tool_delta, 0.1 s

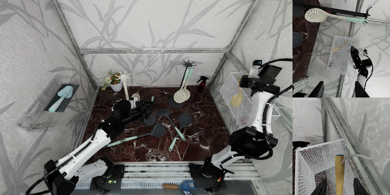R 604 491 546, 38 46 80, 93 -19 -33, 39. L 29 532 380, 81 17 55, 6 -98 21, 43. Camera 869, -1 77 64, 100 1 0

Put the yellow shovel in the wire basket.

R499499500500500501501 L500500500500500500501
